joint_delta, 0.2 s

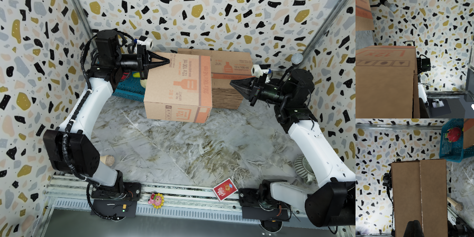R joints 6 68 55 9 -63 86, 303 -126 362, 37 93 -3, 0 -3 -100, 0. L joints -6 87 83 -9 76 -75, 344 110 406, 14 -99 -5, -4 -5 100, 2. Camera -146 49 859, 52 2 -86, 5 -100 1

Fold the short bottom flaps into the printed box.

R479510562366514347500 L527536589120471824498
